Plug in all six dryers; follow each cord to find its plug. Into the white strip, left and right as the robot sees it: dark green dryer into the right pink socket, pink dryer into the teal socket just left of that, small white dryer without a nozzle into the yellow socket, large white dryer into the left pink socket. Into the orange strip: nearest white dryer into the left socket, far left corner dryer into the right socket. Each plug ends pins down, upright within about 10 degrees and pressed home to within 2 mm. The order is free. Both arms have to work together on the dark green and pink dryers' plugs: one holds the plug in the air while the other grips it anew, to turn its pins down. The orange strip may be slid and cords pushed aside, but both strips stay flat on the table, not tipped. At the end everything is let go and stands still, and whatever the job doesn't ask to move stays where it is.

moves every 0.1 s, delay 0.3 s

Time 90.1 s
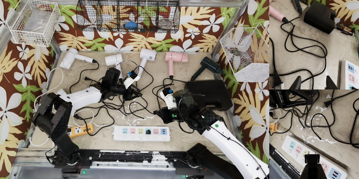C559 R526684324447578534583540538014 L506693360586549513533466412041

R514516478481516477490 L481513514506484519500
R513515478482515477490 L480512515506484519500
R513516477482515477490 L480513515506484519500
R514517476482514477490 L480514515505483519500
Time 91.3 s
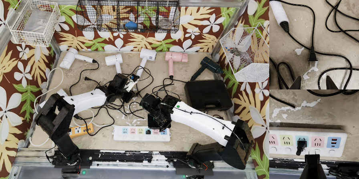C559 R525700313495600501600505499014 L495707368548576545570498429041

R512516492497500494490 L496518499499498503500
R511514493498500495490 L496519498499499503500
R511514493498500495490 L496519498499499503500
R511512493497500495490 L496516498499499503500
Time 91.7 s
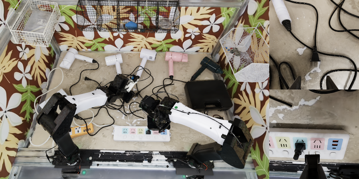C559 R525703312495600500600505498014 L495708369546576546572499430041

R511509493497500495490 L497513499499499503500
R511507493497500494490 L496511499500499503500
R512507492497500494490 L496510498500499503500
R513507492497500494490 L496510498500499503500
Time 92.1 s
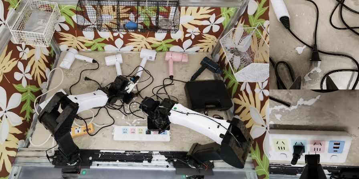C559 R525705312495600500600505498014 L495711369545576546572499430041

R513506492497500494490 L496510498499499503500
R512505493497500495490 L497509498
R509502495498500496490 L497507499
R507501496499500497490 L498504499
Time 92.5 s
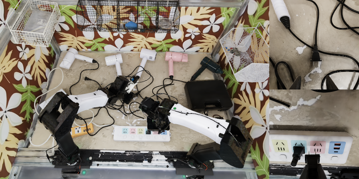C559 R525706312496600500600504498014 L495712369545576547572500431041

R505501497
R503500498
hold
hold
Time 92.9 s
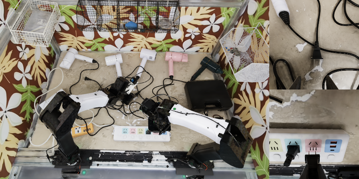C559 R527707311499600498600501497014 L494714369543578546573501431041

hold
hold
hold
hold
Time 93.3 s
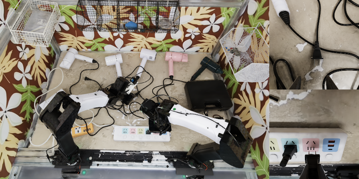C559 R528707310500600498600500497014 L494714369543578546573501431041

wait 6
R498502501503500499490 L506506502
R497504500505501498490 L512512505
R497503501505501498490 L511511505
R498505502504502499490 L512507509
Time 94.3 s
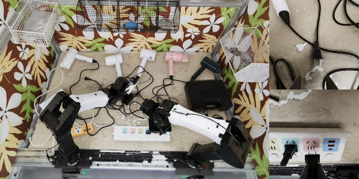C559 R528707310500600498600500498014 L494714369543578546573501431041

R499505504502502500490 L513499514503499497500
R500506503 L515497517504499497500
R499505503 L512496514504499497500
R499504503 L510496512503499498500
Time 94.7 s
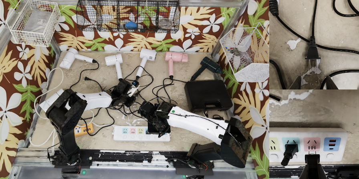C559 R527708310502600502600498498014 L496721368542580543572500430041

R499503503 L508496511503499498500
R499503503 L509497512503499498500
R499504503 L508498512503499498500
R500504502 L509498512503499498500
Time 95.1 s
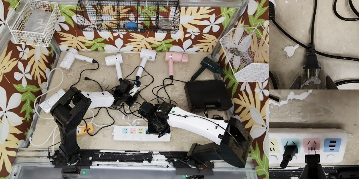C559 R527708310502600502600498497014 L498723370542579544571500430041

R500503501 L508497511502499498500
R500502501 L506496509
L504496507
L503496505
